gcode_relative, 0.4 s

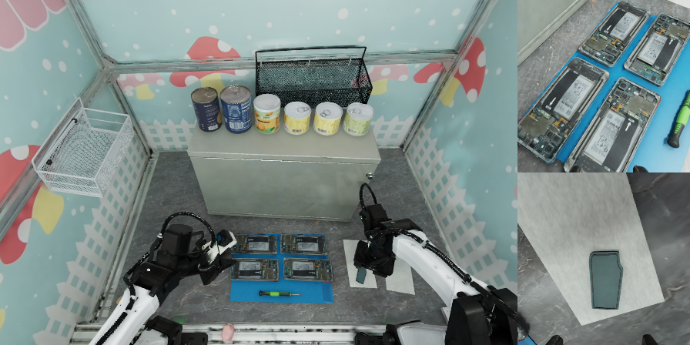R 207 -265 73, 1 0 -100, -40 -92 -1, 45. L 203 145 153, 38 -69 -62, -88 -48 0, 27. Camera -91 35 908, 62 3 -78, 2 -100 -3

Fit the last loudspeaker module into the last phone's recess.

T1 G91 G1 X0.0 Y-0.4 Z0.2 A0.0 B0.0 C0.0 S46.1
T2 G91 G1 X0.1 Y0.2 Z0.0 A0.1 B0.1 C0.0 S28.3
